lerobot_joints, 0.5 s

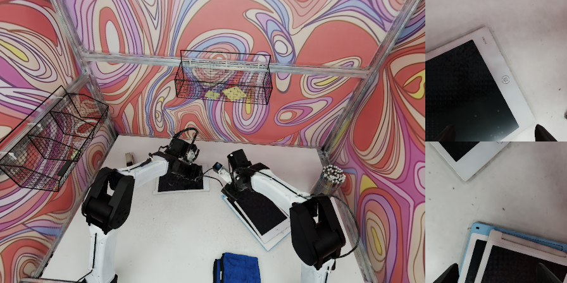R joints 30 113 85 -38 -1 -28, 404 -74 87, 35 21 -91, 81 -55 19, 69. L joints -20 121 89 -26 13 -8, 472 92 67, 39 -39 -83, -32 -91 28, 68. Camera -86 -20 856, 70 4 -71, 8 -100 2
{"right_j1.pos": 30.2, "right_j2.pos": 112.6, "right_j3.pos": 84.8, "right_j4.pos": -37.8, "right_j5.pos": -0.5, "right_j6.pos": -28.3, "right_grip.pos": 76, "left_j1.pos": -20.5, "left_j2.pos": 120.7, "left_j3.pos": 88.6, "left_j4.pos": -26.5, "left_j5.pos": 13.5, "left_j6.pos": -8.1, "left_grip.pos": 75}

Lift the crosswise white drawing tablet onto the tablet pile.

{"right_j1.pos": 35.2, "right_j2.pos": 135.4, "right_j3.pos": 115.5, "right_j4.pos": -38.4, "right_j5.pos": 1.0, "right_j6.pos": 19.5, "right_grip.pos": 76, "left_j1.pos": -8.5, "left_j2.pos": 113.5, "left_j3.pos": 82.4, "left_j4.pos": -31.3, "left_j5.pos": 8.8, "left_j6.pos": -16.1, "left_grip.pos": 74}
